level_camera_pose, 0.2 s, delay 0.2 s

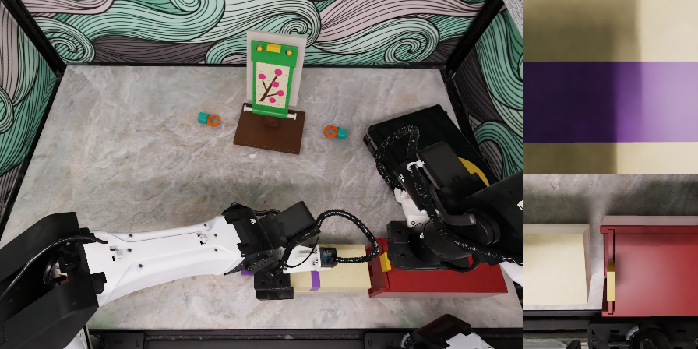R 237 531 136, -1 100 8, 100 1 1, 34. L 49 674 139, 29 96 0, 1 -1 -100, 83. Camera 708, 1 88 47, 100 -1 0
R559633284499600508600501501034 L512669285529596500501499400083

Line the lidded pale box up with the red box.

L514667285533595500500500400045
